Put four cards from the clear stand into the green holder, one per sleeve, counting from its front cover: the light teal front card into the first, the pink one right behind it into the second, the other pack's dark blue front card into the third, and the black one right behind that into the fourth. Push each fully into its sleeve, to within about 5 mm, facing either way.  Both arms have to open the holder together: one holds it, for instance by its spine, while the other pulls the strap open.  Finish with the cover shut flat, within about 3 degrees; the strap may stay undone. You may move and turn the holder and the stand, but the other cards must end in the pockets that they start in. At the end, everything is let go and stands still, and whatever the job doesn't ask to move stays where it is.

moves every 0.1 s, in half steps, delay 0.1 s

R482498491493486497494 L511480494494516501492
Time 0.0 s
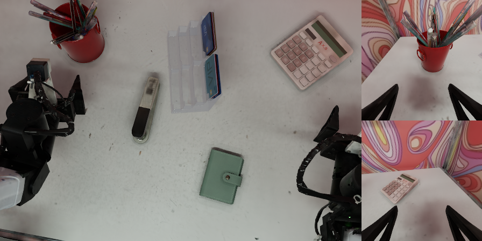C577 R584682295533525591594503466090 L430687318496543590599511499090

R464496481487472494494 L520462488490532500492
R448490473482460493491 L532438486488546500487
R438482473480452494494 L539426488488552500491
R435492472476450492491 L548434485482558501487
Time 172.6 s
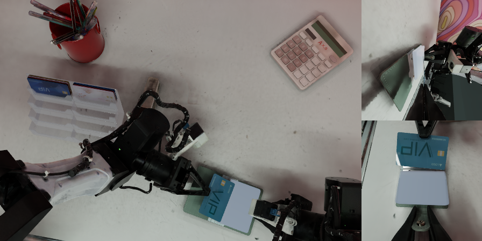C577 R538704247434572520533503594021 L510692258584538460536408488000

L502496502
L502496502
hold
hold
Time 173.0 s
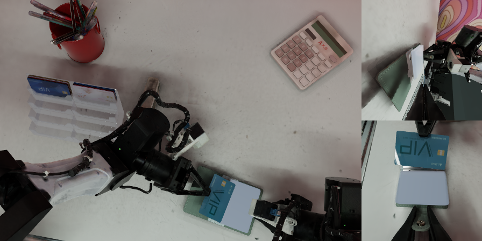C577 R538704247434572520533503594021 L510691258584537460535407488000

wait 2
R500500500499498496490
R500500500497498493490
R500500500496498491490
R500498502496500489490
R500498502496500489490
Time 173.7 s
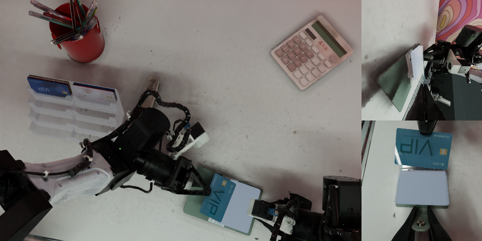C577 R538704247436574519532503595021 L510691258584537460535407487000

R500498502496500489490
R500498502497502493490
hold
hold
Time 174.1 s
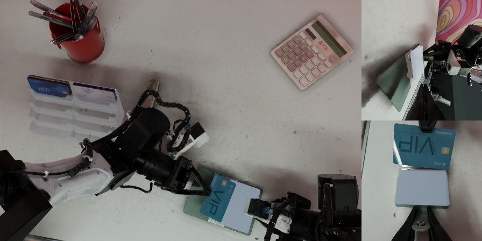C577 R537704247440578518531503595021 L510691258584537460535407487000

hold
hold
L502508500500498502500
L504512499
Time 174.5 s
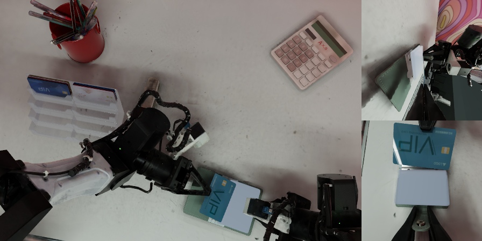C577 R537704247440578518532503595021 L510691258584537460535407487000

L504516501500496502500
L507520503502494502500
L507522505502492502500
L507522505503492504500
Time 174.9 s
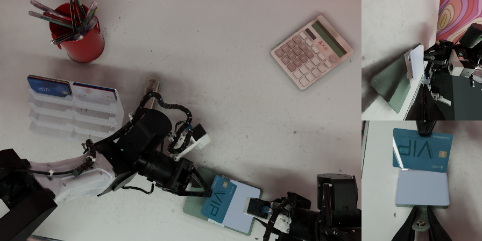C577 R538704247440578518532503595021 L511692257584537459535407487000

L501520506503492504500
L499518506501492504500
L497514505501492504500
L497516505499492504500
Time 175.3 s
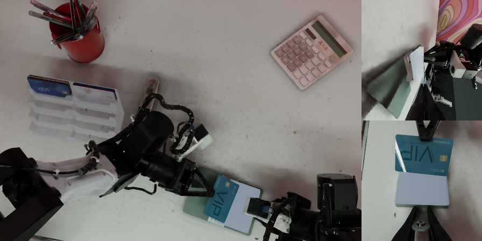C577 R538704247440578518532503595021 L512693257584537460534407486000

L494516503499494506500
L494516501499494506500
L494514501499494504500
L496510501
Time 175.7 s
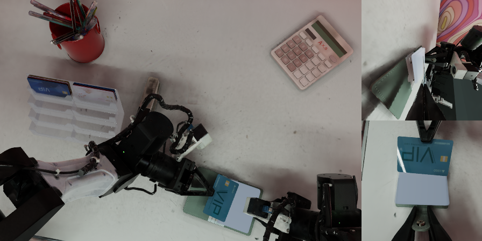C577 R538704247440578518532504595021 L512694258584538461535407487000

L500504502
hold
hold
hold
